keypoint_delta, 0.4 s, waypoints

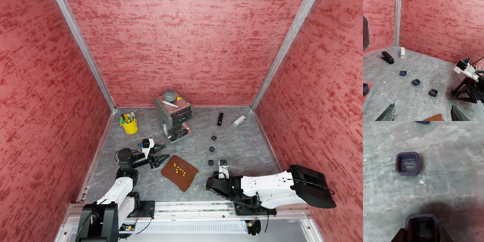R 212 835 298, -3 74 67, 100 2 2, 30. L -76 659 356, 92 1 39, 39 -15 -91, 54. Camera 870, 1 77 64, 100 -1 0

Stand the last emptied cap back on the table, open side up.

R509509499520495510498492507 L500505499502499496499504503
